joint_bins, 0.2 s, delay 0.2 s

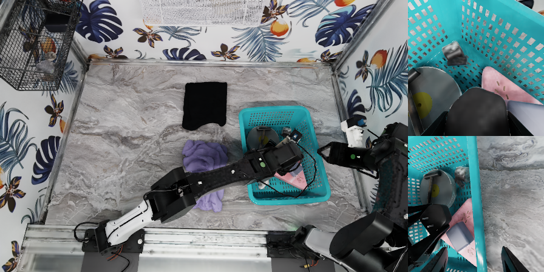R joints -35 82 65 -62 -31 -27, 278 -390 147, 43 33 -84, -1 -93 -37, 58. L joints -67 143 122 -26 -16 -18, 301 -265 71, 51 -49 -70, -68 -73 2, 59. Camera 1 -1 871, 41 2 -91, 3 -100 -1

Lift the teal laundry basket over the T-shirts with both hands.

128 128 128 128 128 128 160 128 129 128 128 127 129 196
